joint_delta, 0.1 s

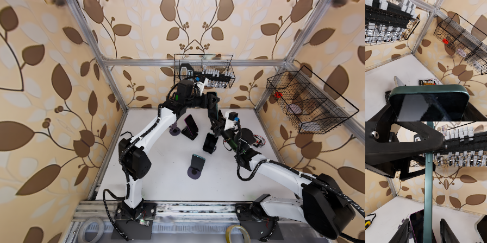R joints 27 78 39 44 0 9, 380 -101 293, 87 47 10, 48 -86 -17, 36. L joints -33 115 117 -20 31 -22, 446 -83 366, 42 -87 -25, -72 -49 50, 71. Camera -58 64 798, 64 1 -77, 1 -100 0

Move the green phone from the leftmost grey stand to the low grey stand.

R495504515518496507499 L500500500500500500484
